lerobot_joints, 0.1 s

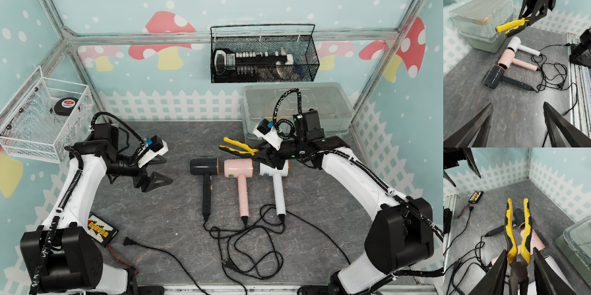R joints 17 92 77 -32 -42 -33, 373 -78 242, 31 78 -55, 92 -38 -3, 35. L joints 6 84 75 -66 52 69, 306 204 244, 25 -77 -59, -94 -33 4, 76. Camera -121 32 893, 62 0 -78, 0 -100 0
{"right_j1.pos": 17.4, "right_j2.pos": 92.1, "right_j3.pos": 77.1, "right_j4.pos": -31.5, "right_j5.pos": -41.9, "right_j6.pos": -33.4, "right_grip.pos": 37, "left_j1.pos": 5.8, "left_j2.pos": 83.9, "left_j3.pos": 75.3, "left_j4.pos": -65.9, "left_j5.pos": 51.8, "left_j6.pos": 68.6, "left_grip.pos": 81}

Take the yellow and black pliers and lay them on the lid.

{"right_j1.pos": 12.2, "right_j2.pos": 90.3, "right_j3.pos": 76.2, "right_j4.pos": -29.5, "right_j5.pos": -36.8, "right_j6.pos": -29.4, "right_grip.pos": 0, "left_j1.pos": 6.7, "left_j2.pos": 81.8, "left_j3.pos": 74.0, "left_j4.pos": -63.5, "left_j5.pos": 49.8, "left_j6.pos": 66.0, "left_grip.pos": 82}
